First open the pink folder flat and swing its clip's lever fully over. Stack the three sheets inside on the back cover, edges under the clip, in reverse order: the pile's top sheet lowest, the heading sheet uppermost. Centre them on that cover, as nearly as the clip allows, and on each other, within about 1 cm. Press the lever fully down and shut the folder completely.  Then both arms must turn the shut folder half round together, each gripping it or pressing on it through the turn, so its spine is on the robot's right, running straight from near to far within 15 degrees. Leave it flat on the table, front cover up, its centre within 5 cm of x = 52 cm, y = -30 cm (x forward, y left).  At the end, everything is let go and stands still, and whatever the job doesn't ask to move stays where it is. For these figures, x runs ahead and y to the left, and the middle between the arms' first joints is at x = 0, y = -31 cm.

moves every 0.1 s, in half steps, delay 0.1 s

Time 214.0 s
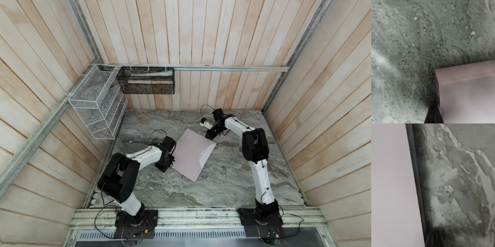C550 R537719401454588509566527570000 L472715353505598519561482577000

R532496418469532479500 L504486547513542494500
R530496418471532481500 L507484552513542494500
R521496435476522486500 L512486547513532494500
R519496434476520488500 L514486547511530494500
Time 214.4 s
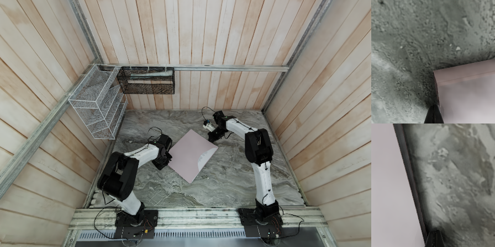C550 R541719394463592508578527556000 L470715356508598518572482567000

R515494438477518490500 L517486543511530494500
R515496434477518490500 L516486547511528494500
R510494439481514491500 L518486539511522494500
R506494442481512493500 L518486538512520492500
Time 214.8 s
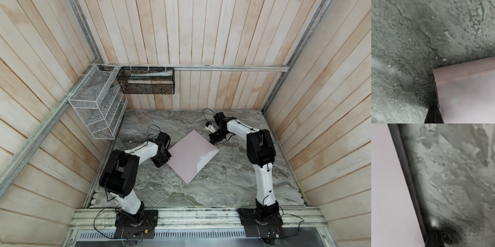C550 R544719391467594507584526547000 L470714359510598518579482559000

R503494444483510493500 L518486536512520492500
R503494444483510495500 L518486539512520492500
R504494442483510495500 L517486541511520494500
R503494444483510495500 L519486542511520494500
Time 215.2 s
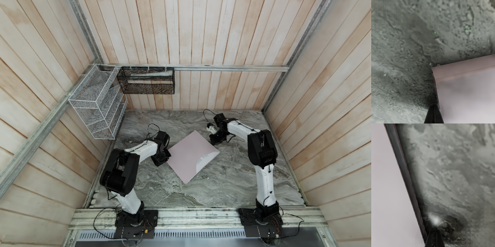C550 R545719388469595507587525541000 L469714361511598517583481553000

R503494448483508495500 L520486536510516491500
R500494453484504497500 L519486532510512491500
R497494457486502498500 L520486528510510491500
R497494457486500498500 L520486528512508492500
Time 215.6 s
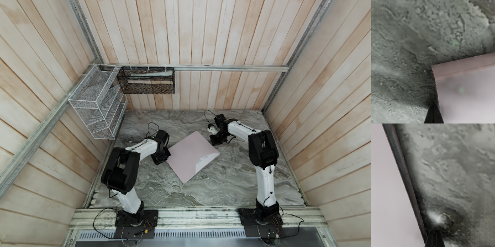C550 R546719386471595507589525537000 L469714362512598516585481550000

R497494457486498498500 L520486528512508492500
R497494457486498498500 L520486528510506491500
R496494461488498500500 L520488528510506491500
R493494470490498500500 L518490523509504493500
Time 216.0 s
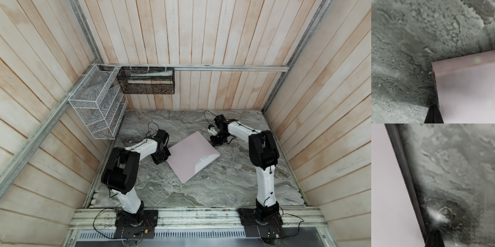C550 R546719384472596505590524536000 L469714363513598517585480548000

R491494480493498503500 L514494514507502495500
R489492484493498503500 L511496508505502497500
R488492486495498505500 L511496508
R487492492497498506500 L509496506
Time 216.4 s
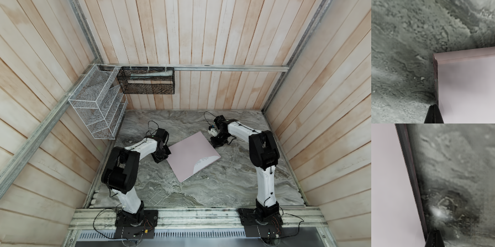C550 R547719381474596502590524535000 L470713365514597519585478547000

R486492498 L508498503
R488492502501498506500 L506498501
R487492506503498507500 L506498501
R487492506503498507500 L506498501
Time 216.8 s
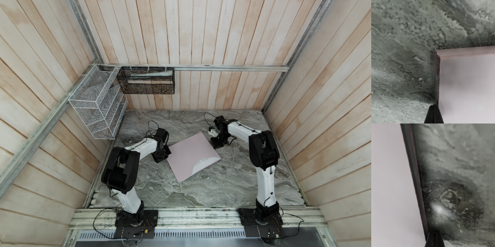C550 R547719380474597499591524535000 L470713365515597520585477547000

R487492506503498507500 L506498501
R487494506503498507500 L506498501
R487492506503498507500 L506498501
R487494506503500507500 L506498501
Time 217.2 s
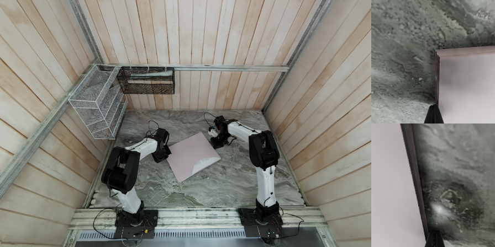C550 R547719380474597499591524535000 L470713365514597520586478547000

R487494506503500505500 L506498501
R489494506503500505500 L506498501
R489494506503498505500 L506498501
R493492491499508504500 L504498513501510496500
R498492475496516501500 L504498523501520496500
R503494460492524499500 L505498531501528496500
R504496454490528496500 L505498533501532496500
R502498454492530497500 L507498530499534494500
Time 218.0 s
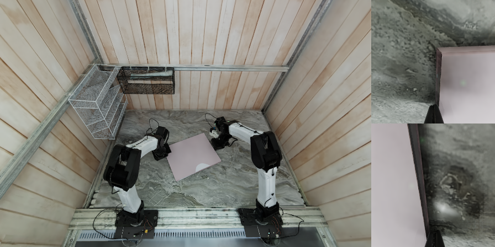C550 R548718376474597498593525528000 L470713369514597520589479539000

R503500458492532497500 L512500524497534493500
R504502462495534495500 L515502517495536493500
R505502470499534496500 L519504509491536492500
R505502472501534496500 L519504505487538492500
